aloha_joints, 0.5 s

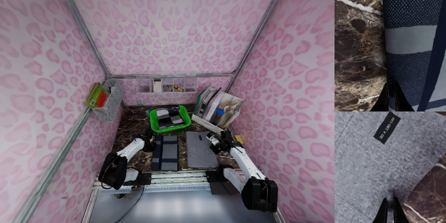R joints -7 55 31 -48 -15 -36, 193 -283 60, 32 22 -92, 52 -85 -2, 9. L joints -21 77 40 -45 9 -17, 201 197 34, 6 -20 -98, -7 -98 19, 9. Camera -108 66 898, 64 0 -77, -3 -100 -2
[-0.363, 1.352, 0.704, -0.790, 0.162, -0.304, 0.09, -0.121, 0.957, 0.534, -0.830, -0.260, -0.623, 0.10]

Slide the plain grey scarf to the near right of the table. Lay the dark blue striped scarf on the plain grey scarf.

[-0.605, 1.453, 0.803, -0.715, 0.139, -0.592, 0.00, -0.527, 1.069, 0.612, -0.915, -0.389, -1.103, 0.00]
